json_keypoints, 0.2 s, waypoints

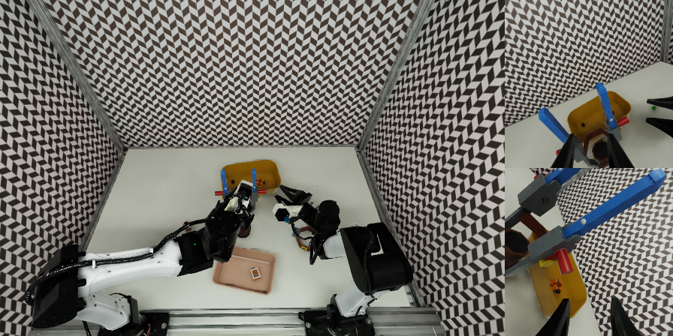R 361 -150 174, 71 70 0, 35 -35 87, 35. L 288 -20 287, 96 -23 -15, -27 -92 -30, 29. Camera -114 -56 892, 63 0 -77, -1 -100 -1
{"right": {"points": [275.5, -234.3, 173.9, 351.5, -140.4, 149.9, 370.7, -160.0, 197.9]}, "left": {"points": [173.0, 7.5, 304.7, 281.8, -43.0, 279.9, 295.0, 2.1, 294.6]}}

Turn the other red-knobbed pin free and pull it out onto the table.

{"right": {"points": [301.1, -242.8, 168.0, 362.6, -138.3, 146.3, 373.0, -148.1, 200.0]}, "left": {"points": [171.5, -27.8, 310.7, 282.6, -60.1, 270.8, 289.0, -13.0, 280.0]}}
